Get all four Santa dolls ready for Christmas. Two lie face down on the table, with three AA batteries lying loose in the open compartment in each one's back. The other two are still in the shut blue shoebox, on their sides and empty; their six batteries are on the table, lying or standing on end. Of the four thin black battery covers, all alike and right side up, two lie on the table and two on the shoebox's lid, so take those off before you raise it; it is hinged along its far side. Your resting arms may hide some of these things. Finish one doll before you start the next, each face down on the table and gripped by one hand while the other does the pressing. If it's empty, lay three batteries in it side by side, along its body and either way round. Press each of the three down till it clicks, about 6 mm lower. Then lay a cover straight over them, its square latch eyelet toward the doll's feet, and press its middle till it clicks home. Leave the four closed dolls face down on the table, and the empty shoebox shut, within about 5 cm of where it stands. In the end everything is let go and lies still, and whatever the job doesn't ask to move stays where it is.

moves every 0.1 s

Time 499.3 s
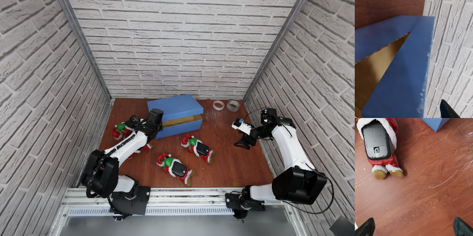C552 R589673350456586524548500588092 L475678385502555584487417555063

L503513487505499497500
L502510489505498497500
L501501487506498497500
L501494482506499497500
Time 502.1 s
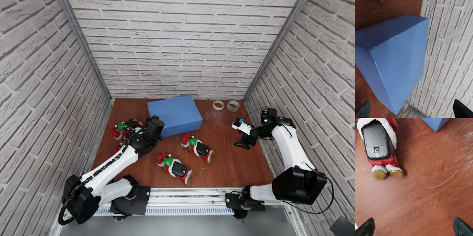C552 R589673350456586524548500588092 L476666366502551586485415551093

hold
hold
hold
hold
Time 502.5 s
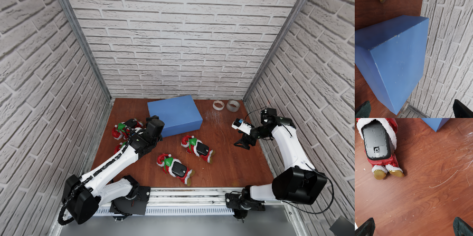C552 R589673350456586524548500588092 L476666366502551586485415551093

hold
hold
hold
hold
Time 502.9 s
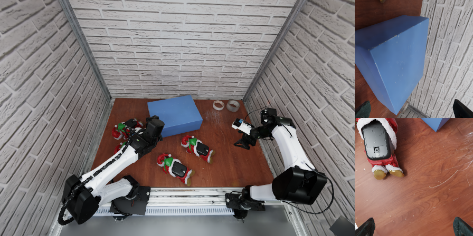C552 R589673350456586524548500588092 L476666366502551586485415551093

done
